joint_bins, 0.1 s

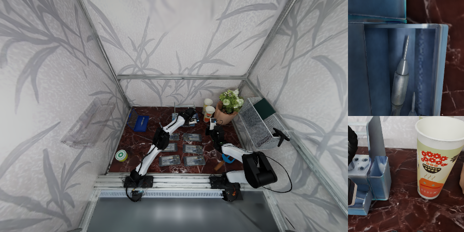R joints 13 80 29 30 9 3, 395 -236 152, 93 6 -35, 7 -100 0, 16. L joints -40 152 143 -54 -10 54, 491 -66 60, 46 -16 -87, -89 -2 -46, 21. Camera -111 53 895, 63 1 -77, 1 -100 0

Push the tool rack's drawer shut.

143 133 133 124 138 135 40 128 118 116 134 127 126 56
